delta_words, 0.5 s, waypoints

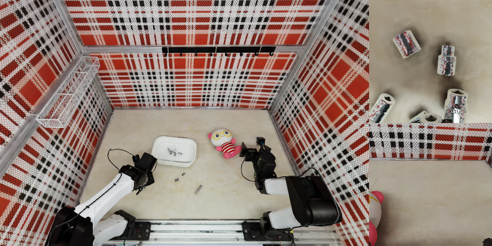R 358 770 492, 7 22 97, 100 -4 -6, 87. L -205 830 322, -14 94 31, 93 2 36, 16. Camera 886, 0 77 64, 100 0 0

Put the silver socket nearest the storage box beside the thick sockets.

R right 0 L left 26 down 37 away 14 tipaway 1 cw 22 close 16
